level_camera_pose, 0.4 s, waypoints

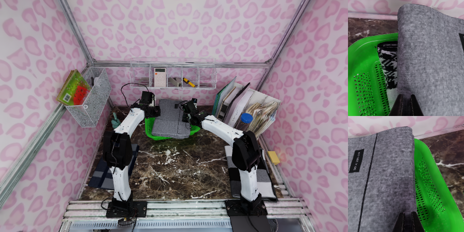R 94 718 609, -4 70 71, 98 17 -11, 9. L -115 716 638, 27 78 57, 96 -26 -9, 9. Camera 882, 0 76 65, 100 1 0
R524680402496570571598517489009 L471679409527578557596474491009

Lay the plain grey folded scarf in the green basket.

R522679405487567573597524495036 L469680411526575560596475490036
